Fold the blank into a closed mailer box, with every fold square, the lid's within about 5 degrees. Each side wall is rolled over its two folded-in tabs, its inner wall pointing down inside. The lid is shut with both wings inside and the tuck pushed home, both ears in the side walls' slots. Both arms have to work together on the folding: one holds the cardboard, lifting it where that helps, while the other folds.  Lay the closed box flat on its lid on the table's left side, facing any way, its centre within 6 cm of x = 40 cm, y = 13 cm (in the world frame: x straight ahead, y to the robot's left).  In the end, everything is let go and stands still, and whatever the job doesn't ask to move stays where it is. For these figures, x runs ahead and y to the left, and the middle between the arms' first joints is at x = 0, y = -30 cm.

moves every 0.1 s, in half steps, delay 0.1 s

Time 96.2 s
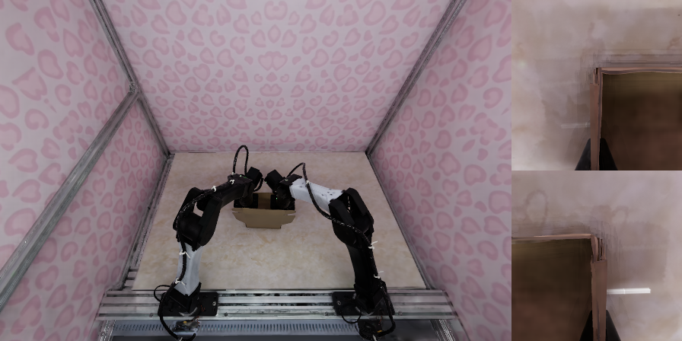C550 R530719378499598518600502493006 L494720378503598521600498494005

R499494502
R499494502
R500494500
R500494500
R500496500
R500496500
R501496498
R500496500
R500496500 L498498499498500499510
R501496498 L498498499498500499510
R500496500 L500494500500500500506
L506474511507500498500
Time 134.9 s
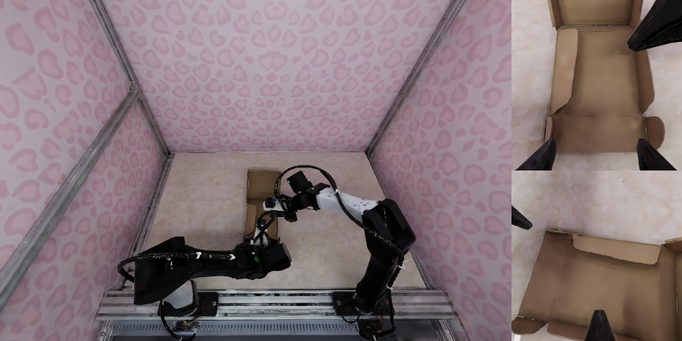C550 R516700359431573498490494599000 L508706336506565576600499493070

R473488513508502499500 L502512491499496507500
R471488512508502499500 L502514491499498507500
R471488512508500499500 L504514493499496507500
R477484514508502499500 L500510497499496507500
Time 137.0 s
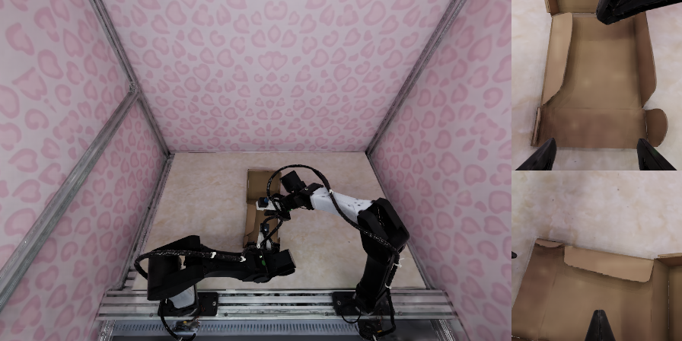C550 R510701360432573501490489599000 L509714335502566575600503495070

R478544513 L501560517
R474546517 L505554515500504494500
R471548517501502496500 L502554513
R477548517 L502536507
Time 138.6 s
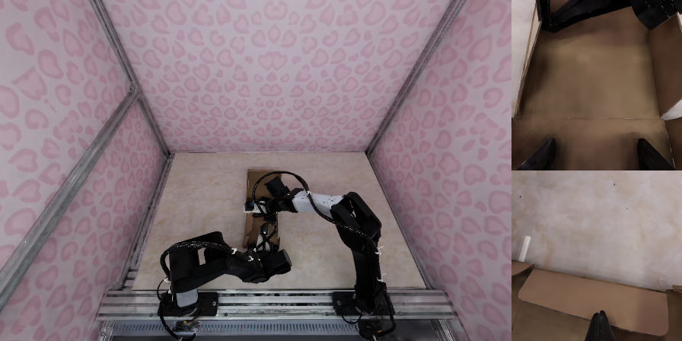C550 R497711365432573503490486599000 L510723339505562578600501493070

R487498491494502495500 L491518492492500503500
R489502491494502495500 L489518491492500503500
R495506493494502495500 L489518491492500503500
R497510495494502495500 L489518491492500503500
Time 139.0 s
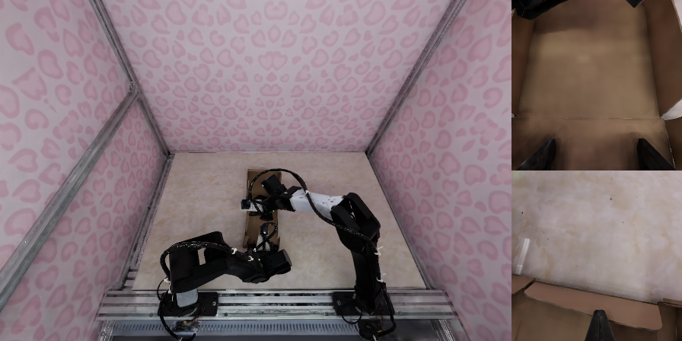C550 R494708365432573503490486599000 L510723339505562578600501493070

R495512496494500495500 L489518491492500503500
R491512495494500495500 L489518491492500503500
R490512494494500495500 L489518491492500503500
R495516493494500495500 L489518491492500503500
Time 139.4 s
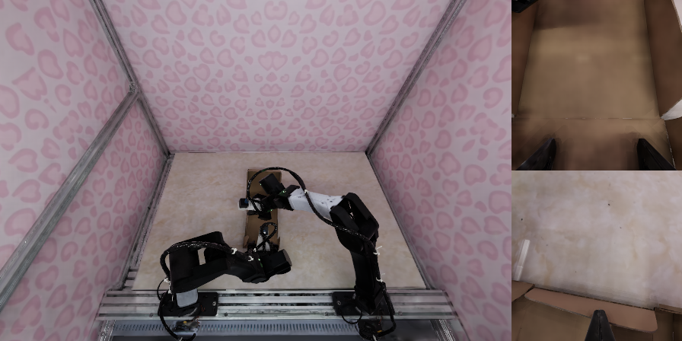C550 R492707365432573503490487599000 L510723339505562578600501493070

R501518493494500495500 L489518491492500503500
R507520495494502495500 L489518491492500503500
R507520495494502495500 L489518491492500503500
R507520495497500495500 L489518491492500503500
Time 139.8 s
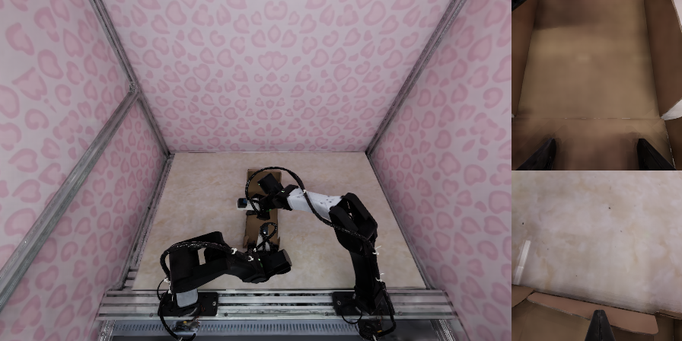C550 R491707365432573503490487599000 L510723339505562578600501493070

R507520495497500495500 L489518491492500503500
R507518495497500495500 L489518491492500503500
R504514495 L489518491492500503500
R503508497 L489518491492500503500
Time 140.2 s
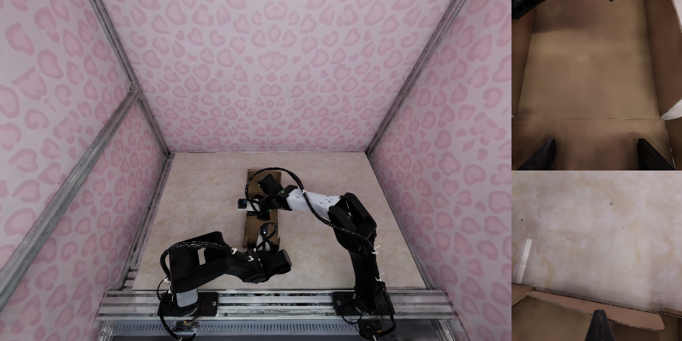C550 R492709364434575502491489599000 L510723339505562578600501493070

L489518491492500503500
L489518491492500503500
L489518491492500503500
L489518491492500503500
R538472502497502503500 L489518491492500503500
R580446503493504505500 L489518491492500503500
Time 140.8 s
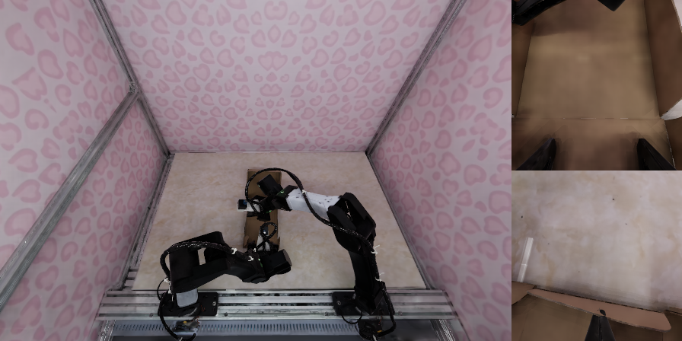C550 R492710364434575502490490599000 L510723339505562578600501493070

R614420504485506511500 L489518491492500503500
R630394510481508518500 L489518491492500503500
R613400511484506521500 L489518491490500505500
R595428498486502519500 L489518491492500503500
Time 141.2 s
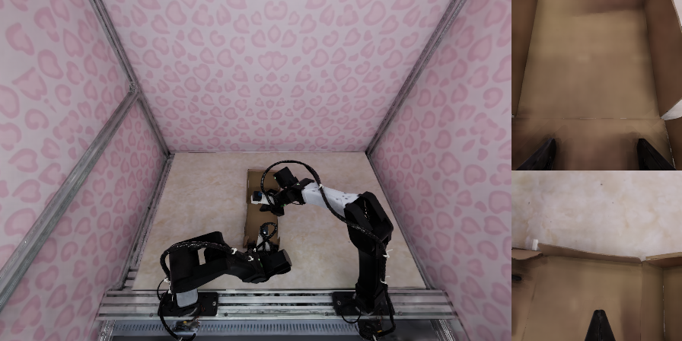C550 R511699370431573503500495600000 L510723339505562578600501493070

R584454492483500517500 L489518491492500503500
R578470496487500515500 L491518492492500503500
R576474511491502516500 L489518491492500503500
R577474522497504519500 L489518491492500503500
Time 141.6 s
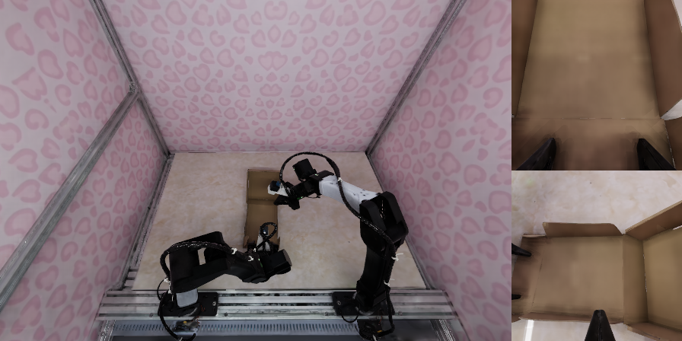C550 R524696373428570501503502600000 L510723339505562578600501493070

R555474513500502516500 L489518491492500503500
R548478521500500516500 L489518491492500503500
R547484531501502517500 L489518491492500503500
R551486542500502518500 L489518491492500503500
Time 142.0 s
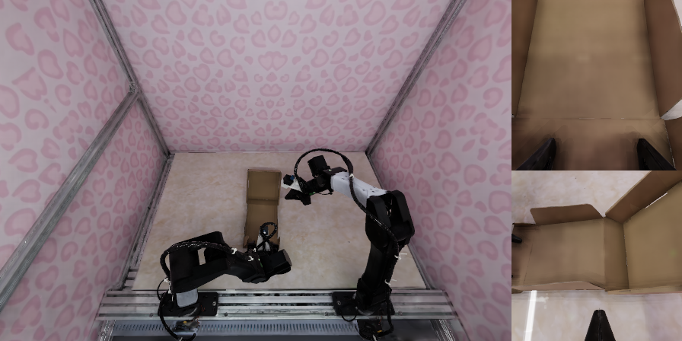C550 R534695379425566504507502600000 L510723339505562578600501493070

R538496563500506518500 L489518491492500503500
R522502572500506518500 L489518491492500503500
R504504578501504520500 L489518491492500503500
R495498554501500517500 L489518491492500503500
